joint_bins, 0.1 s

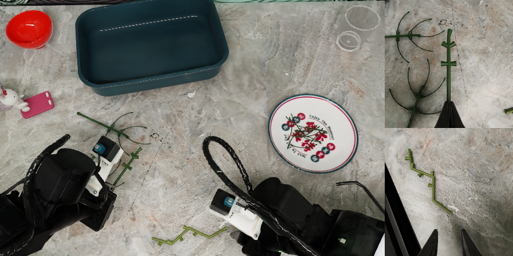R joints 55 62 26 -22 -6 -9, 130 -84 60, 22 48 -85, 91 -41 0, 30. L joints -37 54 24 -27 -4 -6, 198 165 72, 48 -28 -83, -50 -86 0, 4. Camera 6 -7 716, 45 2 -89, 1 -100 -1

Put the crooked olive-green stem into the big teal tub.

131 127 127 129 130 130 82 128 128 128 128 128 128 0
